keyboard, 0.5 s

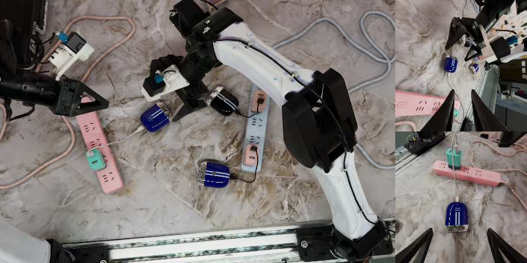R -70 745 258, -60 69 -40, -58 -3 81, 94. L -192 662 225, 81 59 -2, 52 -73 -44, 29. Camera 813, 1 97 24, 100 -1 0

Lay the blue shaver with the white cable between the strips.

L> x1
